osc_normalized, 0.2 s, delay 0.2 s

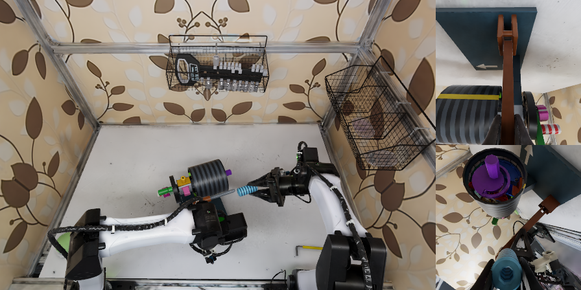R 260 -167 225, 12 91 -39, -62 -24 -75, 26. L 195 5 165, 60 24 -76, -35 93 1, 12. Camera -112 -78 901, 63 3 -78, 2 -100 -2

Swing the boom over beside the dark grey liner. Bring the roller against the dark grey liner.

[0.000, 0.000, 0.000, 0.000, 0.000, 0.000, 1.00, 0.009, -0.009, -0.036, -0.010, -0.009, -0.006, 1.00]
